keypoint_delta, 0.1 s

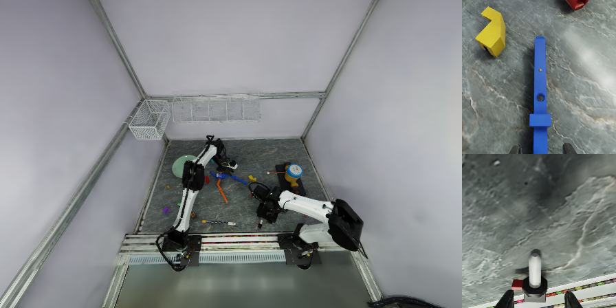R 168 843 210, -11 98 -18, 87 1 -49, 35. L -11 827 498, 61 71 -35, -51 2 -86, 26. Camera 889, -1 78 62, 100 1 0

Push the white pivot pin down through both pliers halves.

R494514502493499505501501501 L500500500502500504498500496
